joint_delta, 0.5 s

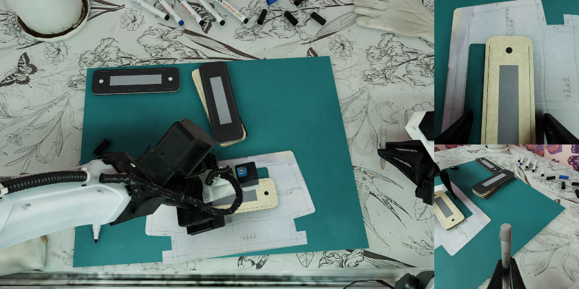R joints -41 84 37 -46 -62 -93, 248 -319 108, 56 68 -47, 77 -63 1, 8. L joints -52 106 53 -6 17 29, 211 -47 21, 5 -57 -82, -100 -9 0, 77. Camera 23 -24 712, 39 -3 -92, -7 -100 0

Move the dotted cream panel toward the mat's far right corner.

R500500500500500500492 L500501500500500500470
